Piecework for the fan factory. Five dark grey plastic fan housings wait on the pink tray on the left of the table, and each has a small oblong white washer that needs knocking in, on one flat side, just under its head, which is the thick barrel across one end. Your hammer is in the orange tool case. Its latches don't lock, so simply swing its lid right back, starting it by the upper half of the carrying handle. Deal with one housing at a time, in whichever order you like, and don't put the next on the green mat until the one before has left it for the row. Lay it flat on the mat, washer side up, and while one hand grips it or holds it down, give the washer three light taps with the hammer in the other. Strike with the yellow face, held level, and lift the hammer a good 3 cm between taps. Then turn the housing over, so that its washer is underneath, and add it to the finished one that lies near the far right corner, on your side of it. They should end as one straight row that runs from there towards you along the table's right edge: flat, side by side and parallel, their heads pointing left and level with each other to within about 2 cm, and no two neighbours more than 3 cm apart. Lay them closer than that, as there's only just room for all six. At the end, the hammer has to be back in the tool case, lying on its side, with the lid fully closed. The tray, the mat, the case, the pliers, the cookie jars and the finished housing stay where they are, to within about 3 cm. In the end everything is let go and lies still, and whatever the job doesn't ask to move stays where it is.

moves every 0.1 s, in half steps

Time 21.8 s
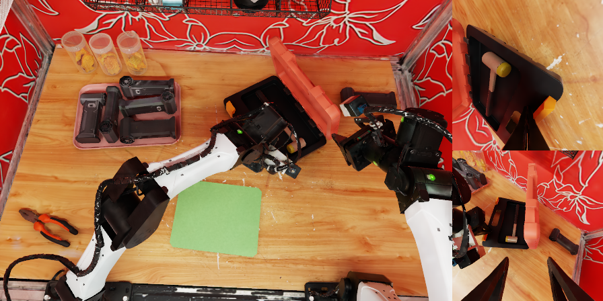C566 R567658335473561574582474551059 L533703339534589531449546427002

R507470516518502491500 L492516460486504507500
R505474514516502493500 L492516460486504507500
R503476512516502493500 L492516462486504507500
R503478510514502495500 L492516460486504507500
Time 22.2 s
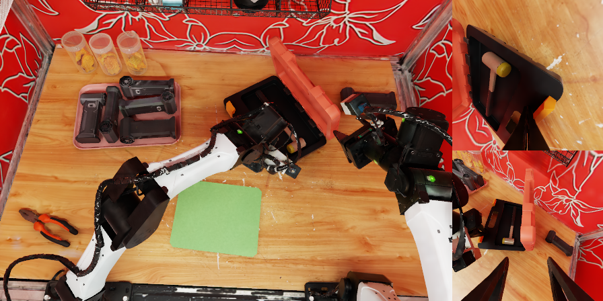C566 R568656336475558577581470550059 L533703339534589531449546427002

R502486508508502498500 L492516462486504507500
R502494506 L492516462486504507500
L492516460486504507500
L492516462486504507500
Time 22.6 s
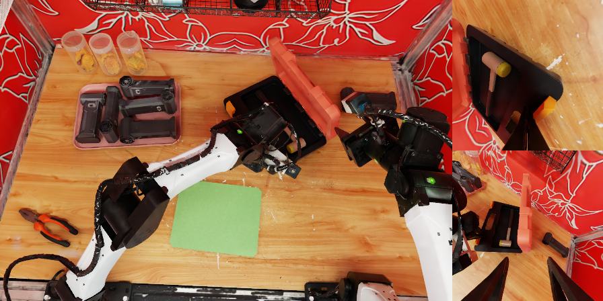C566 R568654337476556579581467548059 L533703339534589531449546427002

L492516460486504507500
L492516460486504507500
R498504508 L492516460486504507500
R497508514502500500500 L492516460486504507500
R490518533 L492516462486504507500
R485526547 L492516462486504507500
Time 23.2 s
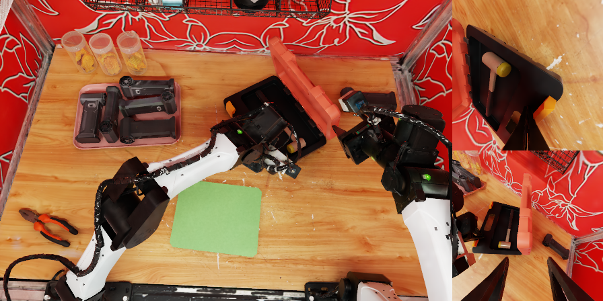C566 R567656339476556579580466549059 L533703339534589531449546427002

R479542561502502500491 L492516460486504507500
R480548567500504502491 L492516460486504507500
R491536561497504510486 L492516462486504507500
R503522554495504516491 L492516462486504507500
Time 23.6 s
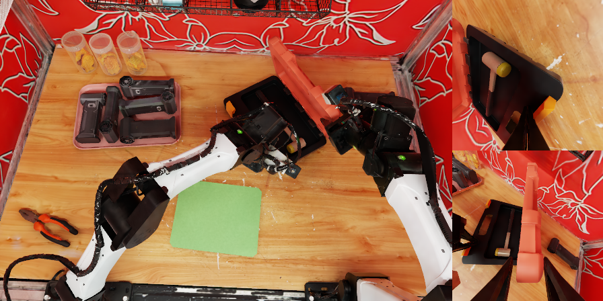C566 R563664347475559577580467551046 L533703339534589531449546427002

R518502543491504525495 L492516460486504507500
R528480540490502533500 L492516460486504507500
R536470536488500539500 L492516462486504507500
R536476528484498541500 L492516462486504507500
